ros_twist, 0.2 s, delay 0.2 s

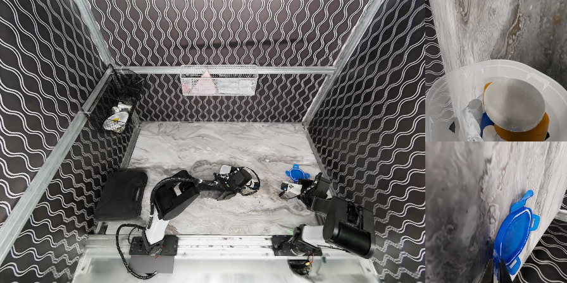R 288 -402 23, 75 -11 -66, 65 -9 76, 4. L 317 -76 50, 71 -30 -64, -63 13 -76, 76. Camera -126 58 886, 63 0 -78, 0 -100 0

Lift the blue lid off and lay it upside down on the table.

right_twist: {linear: {x: 0.002, y: -0.001, z: 0.003}, angular: {x: 0.00, y: 0.00, z: 0.00}}
right_gripper: {position: 0.015}
left_twist: {linear: {x: -0.006, y: 0.002, z: -0.007}, angular: {x: 0.03, y: 0.02, z: -0.01}}
left_gripper: {position: 0.034}
